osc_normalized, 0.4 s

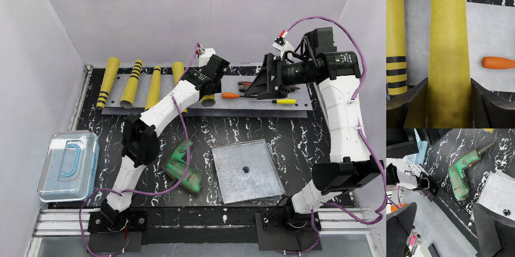R 296 -146 362, 29 79 -54, 36 -62 -70, 73. L 473 -14 181, 78 1 -63, 6 -100 6, 48. Camera -174 33 940, 51 1 -86, 0 -100 -1

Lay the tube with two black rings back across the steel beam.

[0.000, 0.000, 0.000, 0.000, 0.000, 0.000, -0.61, 0.028, 0.001, -0.153, 0.016, 0.026, 0.004, 0.91]
